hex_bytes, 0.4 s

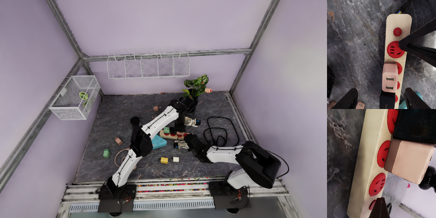R 144 824 412, -10 60 80, -14 -80 58, 0. L 91 760 454, 13 98 13, -13 15 -98, 62. Camera 876, -3 78 62, 100 3 0

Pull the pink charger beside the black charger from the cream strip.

7F17807FF8638047B5FFF7FD80680E7F77FA7FF545
